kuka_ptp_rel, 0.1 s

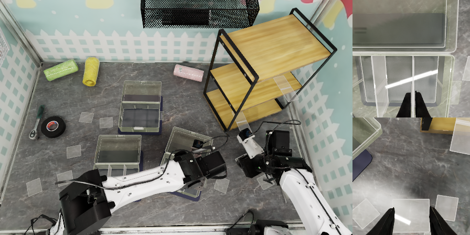R joints -5 69 36 -36 -13 -28, 251 -288 66, 38 19 -91, 44 -90 -1, 47. L joints -68 119 94 -55 -11 -47, 198 -82 64, 25 -7 -97, -31 -95 -1, 7. Camera -5 -3 863, 47 -5 -88, -2 -100 4

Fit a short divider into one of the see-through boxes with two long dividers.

R: GRIP(41.7)
L: PTP_REL {A1 -0.01, A2 0.16, A3 -0.48, A4 0.65, A5 0.00, A6 -0.02}
L: GRIP(0.0)
